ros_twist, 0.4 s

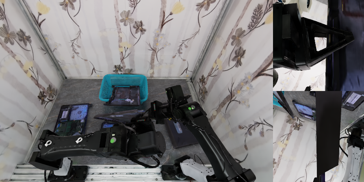R 198 -102 306, 16 81 -56, -94 -5 -34, 2. L 154 -101 385, 89 -28 -36, 10 89 -44, 21. Camera -131 -60 885, 64 -1 -77, 0 -100 1

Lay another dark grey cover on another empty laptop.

right_twist: {linear: {x: -0.002, y: 0.013, z: 0.020}, angular: {x: 0.08, y: 0.06, z: 0.07}}
right_gripper: {position: 0.000}
left_twist: {linear: {x: -0.060, y: 0.012, z: 0.001}, angular: {x: 0.00, y: 0.00, z: 0.01}}
left_gripper: {position: 0.022}
